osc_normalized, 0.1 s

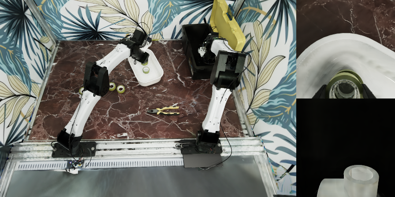R 469 -387 31, 18 0 -98, 8 -100 1, 58. L 541 -36 43, 42 -31 -85, -61 -79 -1, 44. Camera -174 -34 842, 47 -2 -88, -3 -100 1

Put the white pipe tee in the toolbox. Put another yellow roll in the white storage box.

[0.000, 0.000, 0.000, 0.000, 0.000, 0.000, -0.04, 0.001, -0.002, -0.002, 0.000, 0.000, 0.000, 0.28]
